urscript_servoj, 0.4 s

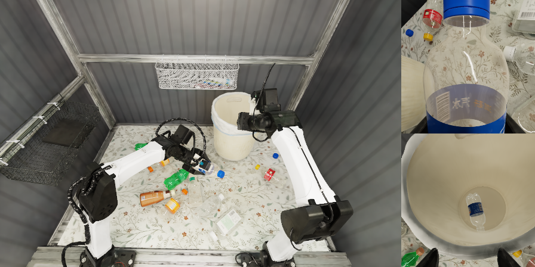R joints 8 96 109 -57 -2 12, 442 -234 328, 70 14 -70, 3 -99 -17, 51. L joints -37 114 96 -41 37 82, 329 -67 162, -4 -72 -69, -79 45 -43, 56. Camera -62 -59 809, 68 2 -74, 2 -100 -1
servoj([0.1347, 1.6747, 1.8966, -0.9866, -0.0323, 0.2058]) # right
rq_move(114) # right
servoj([-0.6419, 1.9959, 1.6805, -0.7199, 0.6482, 1.4270]) # left
rq_move(99) # left

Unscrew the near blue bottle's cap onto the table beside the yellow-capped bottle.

servoj([0.2155, 1.2168, 1.3350, -0.7256, -0.1136, 0.8669]) # right
rq_move(74) # right
servoj([-0.5957, 1.9150, 1.5499, -0.4291, 0.8695, 1.5298]) # left
rq_move(212) # left
